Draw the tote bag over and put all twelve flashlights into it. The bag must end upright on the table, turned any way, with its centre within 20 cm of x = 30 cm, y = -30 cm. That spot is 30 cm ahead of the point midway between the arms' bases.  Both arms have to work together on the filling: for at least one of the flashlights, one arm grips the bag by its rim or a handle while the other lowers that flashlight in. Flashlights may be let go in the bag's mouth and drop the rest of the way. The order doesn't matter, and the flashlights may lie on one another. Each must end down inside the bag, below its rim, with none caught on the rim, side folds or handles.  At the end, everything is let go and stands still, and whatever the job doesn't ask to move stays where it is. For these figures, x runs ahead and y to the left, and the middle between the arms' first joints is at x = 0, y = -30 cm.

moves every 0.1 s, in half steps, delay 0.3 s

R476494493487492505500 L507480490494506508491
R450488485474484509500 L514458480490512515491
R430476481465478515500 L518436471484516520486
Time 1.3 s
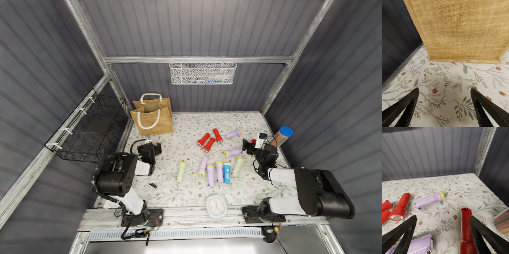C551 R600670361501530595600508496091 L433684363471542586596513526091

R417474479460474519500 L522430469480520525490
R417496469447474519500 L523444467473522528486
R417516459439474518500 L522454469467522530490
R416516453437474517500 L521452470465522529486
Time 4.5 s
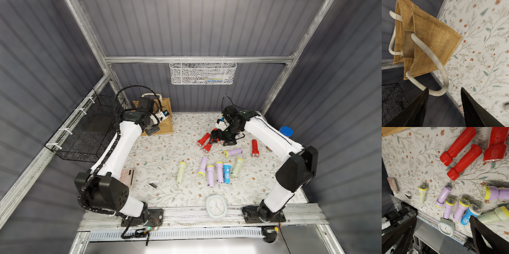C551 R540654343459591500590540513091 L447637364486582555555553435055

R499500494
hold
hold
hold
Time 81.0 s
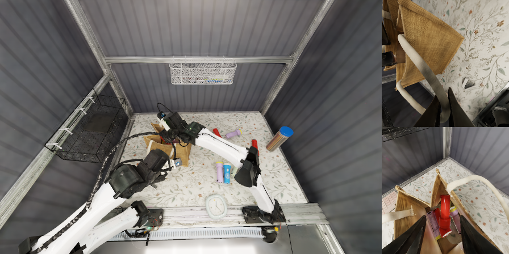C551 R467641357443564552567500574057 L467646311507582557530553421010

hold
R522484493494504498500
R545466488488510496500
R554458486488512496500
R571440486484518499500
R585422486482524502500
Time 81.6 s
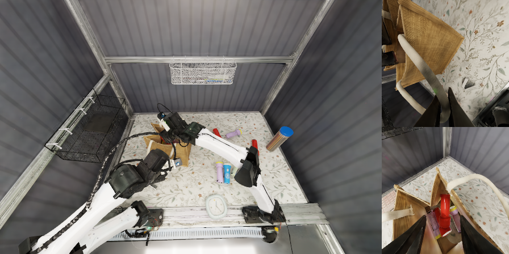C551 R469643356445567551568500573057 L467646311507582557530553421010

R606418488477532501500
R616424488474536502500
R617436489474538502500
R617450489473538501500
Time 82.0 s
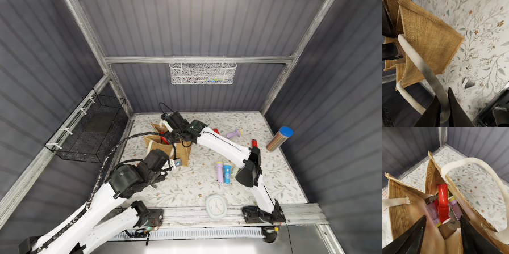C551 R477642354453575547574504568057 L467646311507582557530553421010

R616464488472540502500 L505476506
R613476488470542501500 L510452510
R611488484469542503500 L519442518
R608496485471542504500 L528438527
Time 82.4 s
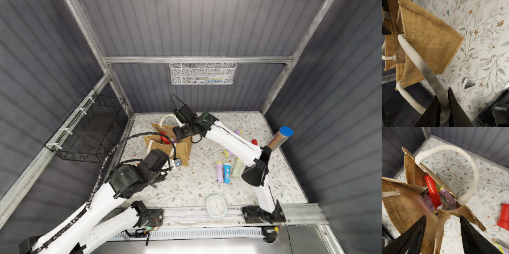C551 R492639355463581544585510552057 L468646311507582557530553421010

R606504484471544504500 L535442530509502494491
R600502486472544505500 L538444529512504494491
R593504489474546509500 L541446521515504493491
R592508486474546509500 L543448515516504491491
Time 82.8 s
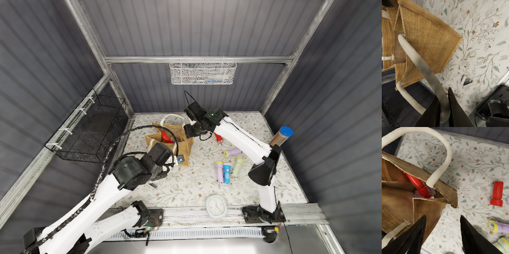C551 R507643354473589537594515532057 L470642312504586551528548417010

R592512486477546508500 L541454507517502490491
R588510488479548510500 L538456502518498491491
R585510491480548511500 L536460498520496492491
R581510493483548510500 L536460498520494489491
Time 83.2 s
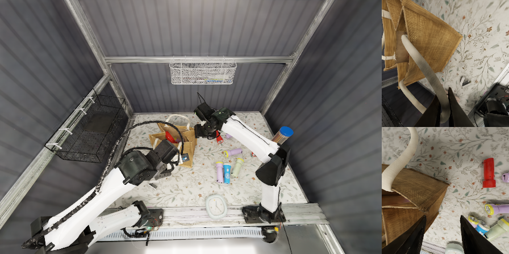C551 R521649354480594529598518507057 L475639311505587549524546415010

R578512496483550510500 L535464495520494489492
R578512496483550510500 L533466491520492489492
R576512497486550510500 L532470488520492489492
R577514495486550510500 L530472489517492490492
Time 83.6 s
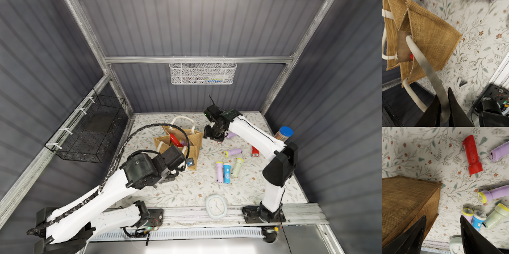C551 R534656353486597521597518482057 L480639306506587549522547414010

R574514495486552510500 L525474493517490490492
R571514496486552510500 L521478495517490490492
R571516496485552507500 L517482497516492491492
R569516495485552507500 L513484499514492490492
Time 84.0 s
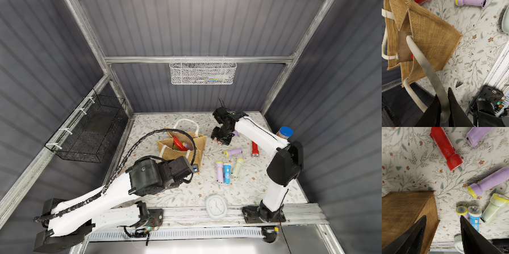C551 R547664353489598513588516456057 L484640301506586550522548415010

R569516495485552507500 L508488503514492490492
R571520493484552506500 L505492506513490492492
R569522492484552506500 L503496507513490492492
R567526491482550505500 L501498506513492492492
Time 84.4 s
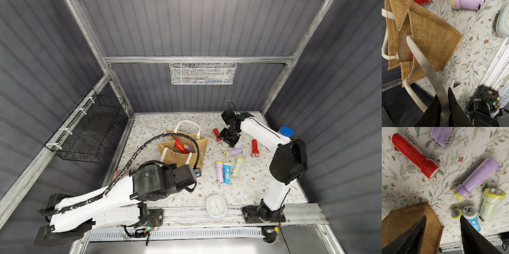C551 R558670354489599507574513434057 L486640298507586551522549416010

R543516491488536504500 L499498504510492492492
R540520491486534502500 L498504503507492493492
R536522491486532502500 L499508502507492493492
R540526489484532501500 L497514500505494493492
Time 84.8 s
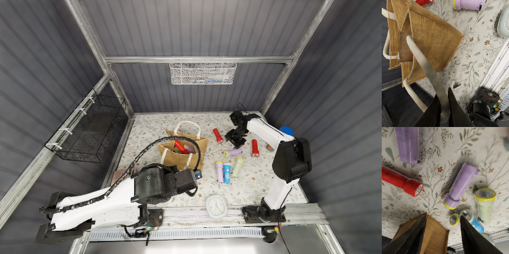C551 R569675354488599503555509417057 L486641297507584554523552417010

R535520488487526501500 L497512500502494494492
R530514489488522499500 L497512500501494496492
R522510489490518500500 L498516499501494496492
R522512489488518499500 L498518499500494497492
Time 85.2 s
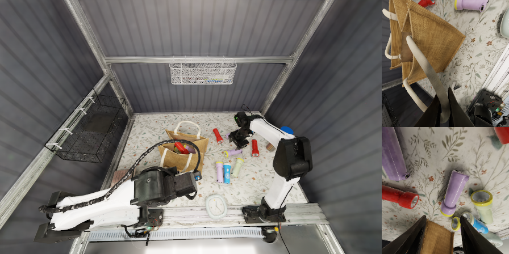C551 R573679354487599500543506410057 L486642297508582557523554419010

R524512487487518501500 L498520499498494496492
R524510487488516499500 L500520497497494498492
R522508486490516500500 L499522494495494497492
R522508486490516500500 L499524494494494498492
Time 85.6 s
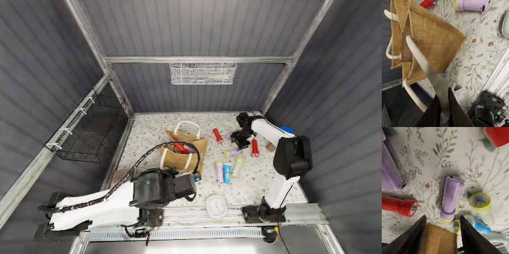C551 R576681355487599499536504407057 L486643297509581558524555420010

R519508484490514500500 L499524494494494498492
R515504486490510500500 L499522494494494498492
R509502484491506499500 L500522493491494499492
R508500486493504500500 L500520493491494499492
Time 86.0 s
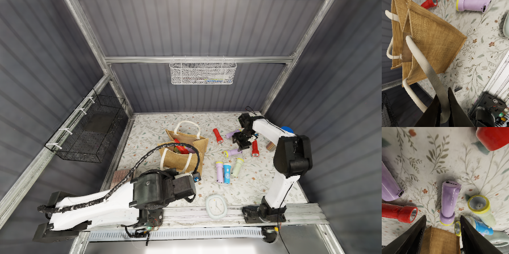C551 R578682355486599498530502405057 L486643298509580560524556421010

R508498486493504500500 L500520493491494499492
R508496486493504500500 L500520493491494499492
R508498486493504500500 L500520493491494499492
R505498486494502498500 L500520493491494499492
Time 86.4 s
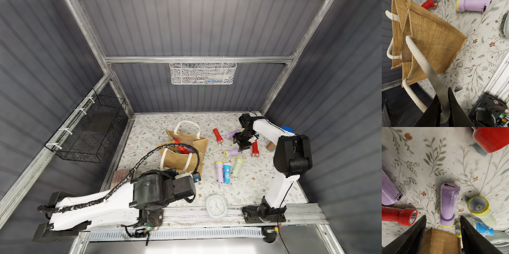C551 R579683355486599497529502404057 L486643298509580560524557421010

R502498490 L497518493491494499492
R500498493 L497518493491494499492
R500498497 L497518493491494499491
L497518493491494499492
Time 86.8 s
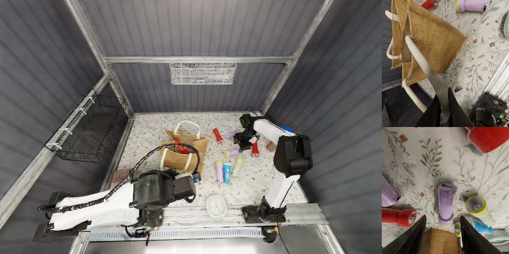C551 R580683354486599495528499404057 L486643298509580560524557421010

L497518493491494499491
L497518493491494499491
L497518493491494499491
L497518493491494499491
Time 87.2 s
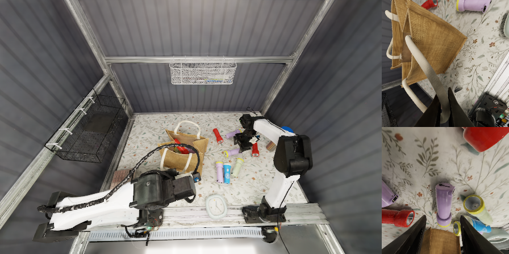C551 R580683353486599494527498404057 L486644298509579560524557421010

L497518493491494499491
L497518493491494499491
L497516493491494499491
L497518493491494499491
R500518500 L497516493491494499491
R497538498 L497516493491494499491
R495560497 L497516493493494500491
R497572498 L497516493493494500491
R497570505 L497514493493494500491
R496562509 L496512492493494500491
R495548514506500502500 L496512492493494500491
R496538517 L496510492493494500491
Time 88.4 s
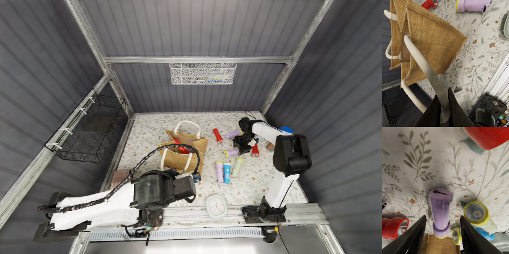C551 R580691351486599492527496404057 L486644298509579560524557421010

R495526514504500501460 L496510492493496500491
R497520508502500501460 L497508493494496498491
R498514503502500501461 L497506493494496498491
R498512503502500501465 L496506495494498498491
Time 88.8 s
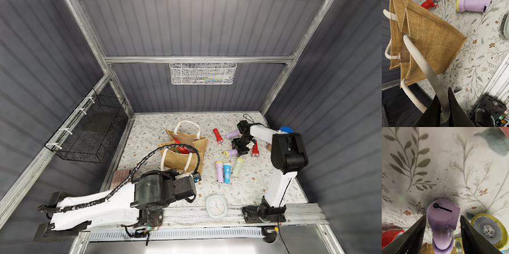C551 R580697353486599494527498404039 L486645298509580560525556421010

R498512503502500501465 L496504495
R496512502502500501465 L496504495
R487468501508494503490 L496502495
R478424500513486502490 L496502495
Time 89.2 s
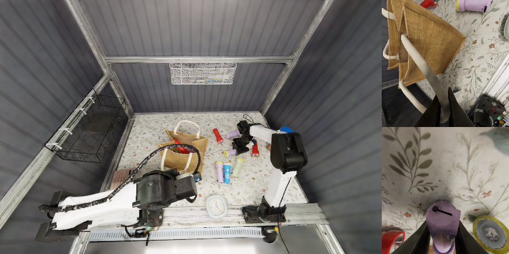C551 R580697353486599494527498404036 L487645298509580559526555421010

R462390495524474504490 L498500496
R449362493533466506490 L497500498
R445358491536460508490
R444374486534458507490
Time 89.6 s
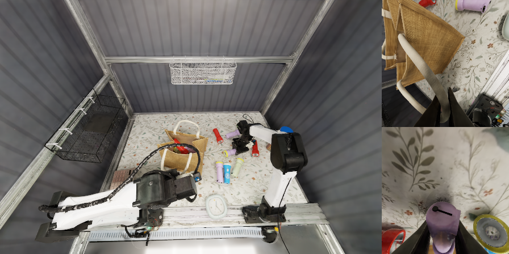C551 R578693353486599497530501405036 L487646297509581558527554420010

R445390484531456507490
R441394483534456507490
R440390485538456509490
R440386485539456510490
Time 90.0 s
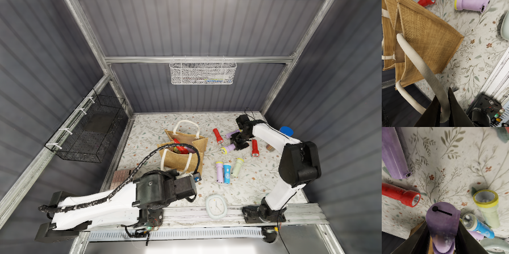C551 R569676352482598512547519414036 L486646297509582557527553420010

R440388488541456511490
R439390489541456511490
R435388491544456511490
R432382496547456513490
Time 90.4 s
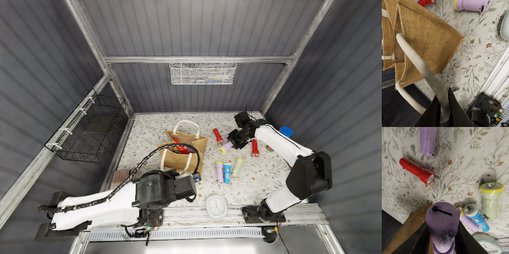C551 R561663350477595523562533428036 L486646297509582557527553420010

R430376502550458515490
R429372507553458518490
R427374507556460517490
R424374508556460517490
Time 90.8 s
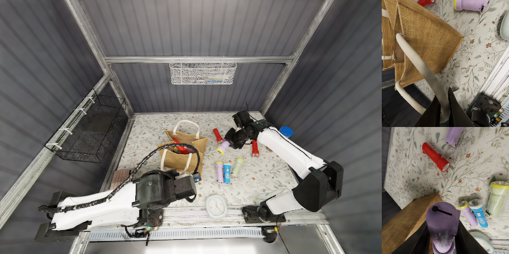C551 R552653347469590531573543447036 L486646297509582557527553419010

R419374507558460518490
R418372509560460520490
R413370510560460520490
R408368509561460521490
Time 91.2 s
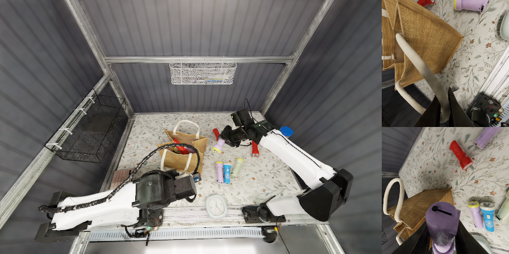C551 R543643347459582540578554469036 L486646297509582557527553419010

R403370510558460521490
R404380509557462520490
R403390510553464518490
R400402511550466515490
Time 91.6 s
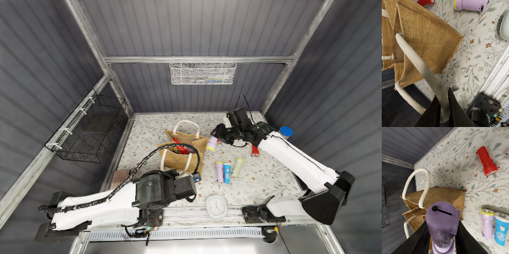C551 R530634347448572546579561494036 L486646297509582557527553419010

R400414511550468513490
R399416508548468512490
R402424505550466508490
R403428503553466505490
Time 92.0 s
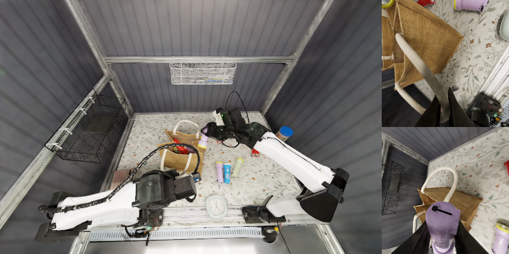C551 R516628347438563547576562517036 L486646297509582557527553419010

R412442500556466497490
R423456495555466492490
R441474493554468486490
R452482491551468482490
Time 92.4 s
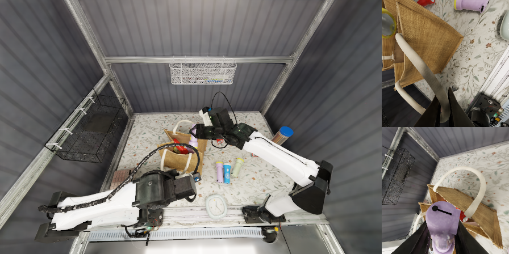C551 R502627346432558545573556539036 L486646297509582557527553419010

R464492489550470481490
R472502488544472482490
R478508490537476485490
R485512494530480489490
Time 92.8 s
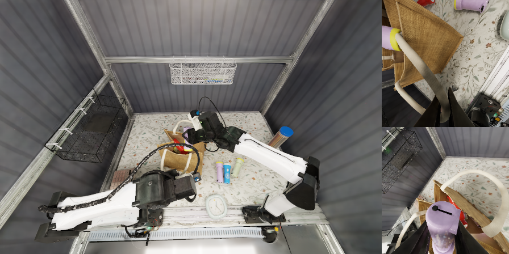C551 R495631344432558545571538559036 L486646297509582557527553419010

R488508496522484493490
R490504498518488498490
R488494496516490501490
R486488495515490503490
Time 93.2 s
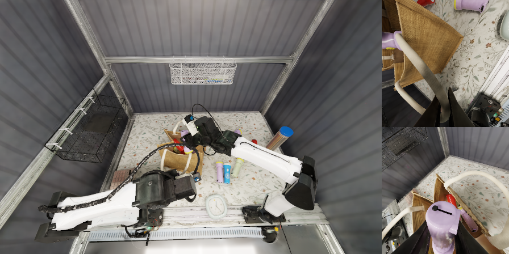C551 R494637342433560545568525569036 L486646297509582557527553419010

R485486494515490503490
R483488493514490505490
R484490491512490504490
R486486492511492505490
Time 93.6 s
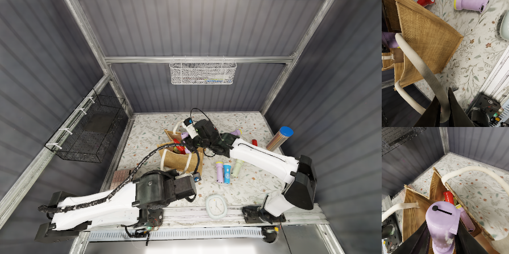C551 R494640342434560545568520571036 L486646297509582557527553419010

R485480494511492505490
R487478494508494506490
R487478494508494506490
R487478494507494507490
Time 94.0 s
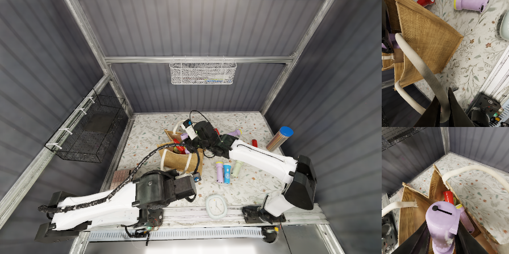C551 R494642342434560546567518572036 L486646297509582556527553419010

R487478494507494507490
R487480494505494506490
R492480494505496506490
R495482497504496505490
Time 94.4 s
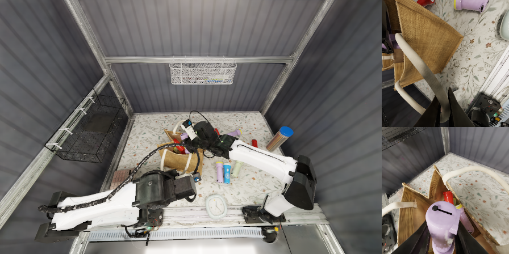C551 R494641342434559546567517573036 L486646297509582556527553419010

R497484498
R500486497
R500488497
R501488498
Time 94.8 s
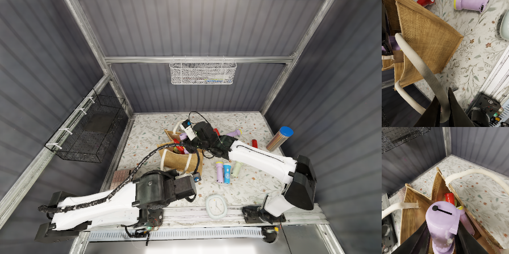C551 R493641342433558546565517574036 L486646297509582556527553419010

R501488498
R501488498
R502490501
R502492501
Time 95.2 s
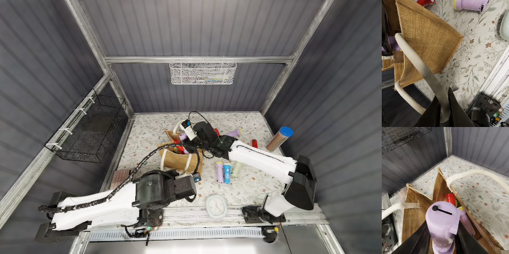C551 R492640341432557546565517574036 L486646297509582556527553419010

R502496501
hold
hold
hold
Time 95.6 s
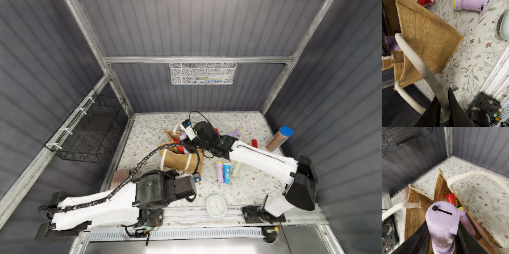C551 R492639341432557546564517575036 L486646297509582556527553419010

R500498503500502500522
R500498503500502500522
R500498503500502500521
hold
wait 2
